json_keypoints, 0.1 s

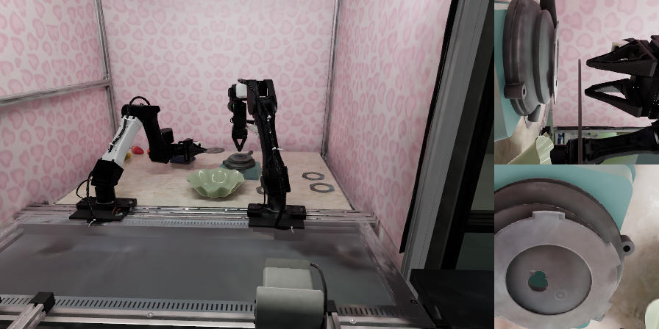R 368 -137 139, -1 1 -100, -99 -10 1, 41. L 390 29 111, -6 -100 2, 2 2 100, 2. Camera -998 -292 536, 94 8 -33, 9 -100 0
{"right": {"points": [368.9, -138.1, 258.5, 398.3, -133.7, 138.4, 337.8, -139.9, 138.7]}, "left": {"points": [396.6, 148.4, 108.7, 390.0, 28.8, 122.1, 389.5, 28.4, 100.2]}}

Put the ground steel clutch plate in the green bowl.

{"right": {"points": [360.2, -139.6, 250.8, 393.0, -136.2, 131.3, 331.0, -141.5, 130.3]}, "left": {"points": [396.8, 148.3, 108.8, 390.1, 28.7, 121.3, 389.7, 28.3, 101.3]}}
